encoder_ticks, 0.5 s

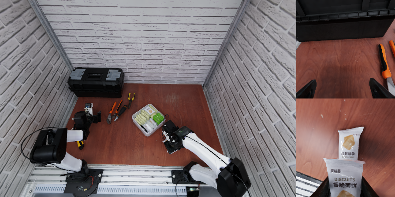R joints 35 64 41 -61 1 6, 151 -208 70, 8 4 -100, 46 -89 0, 43. L joints 7 90 24 41 3 8, 394 337 74, 90 4 -43, 0 -100 -9, 89. Camera -114 -57 900, 61 0 -79, 1 -100 1
2442,2778,2516,1357,2058,2118,43,2124,3074,2325,2512,2082,2137,89

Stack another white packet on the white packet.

2440,2771,2511,1372,2063,2127,41,2124,3074,2325,2512,2082,2137,89
